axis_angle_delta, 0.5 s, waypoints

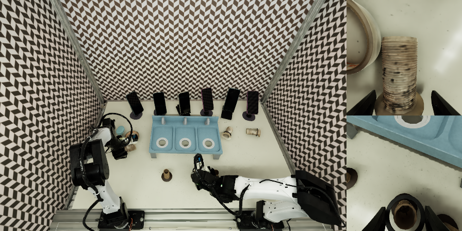R 192 -47 71, 65 28 -71, 42 -91 3, 48. L 328 356 31, 14 -13 -98, -90 -43 -7, 73. Camera -117 67 892, 63 1 -78, 0 -100 -1

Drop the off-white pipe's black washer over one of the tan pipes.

right position: -0.1 -0.3 -0.6; rotation: -0.94 0.35 0.01 1.6; gripper: 3.2
left position: 0.0 0.2 5.3; rotation: 0.25 -0.96 -0.11 0.7; gripper: 7.4
